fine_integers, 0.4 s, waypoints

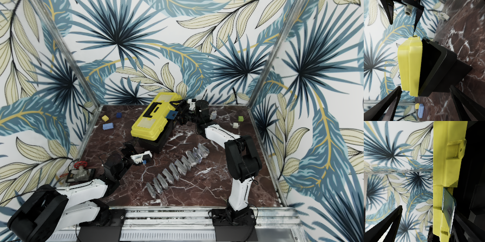R 474 -17 253, 53 83 -14, -8 -11 -99, 87. L 306 151 158, 90 -41 -18, -31 -31 -90, 92. Camera -118 -58 894, 62 -1 -78, -1 -100 0
47394,-1709,25327,-16534,4902,-4165,8728,30631,15092,15788,-14910,14959,-16526,9181

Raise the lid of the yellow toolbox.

47577,-588,27520,-16474,4955,-4164,8768,31451,14644,19898,-13869,13764,-17884,9226
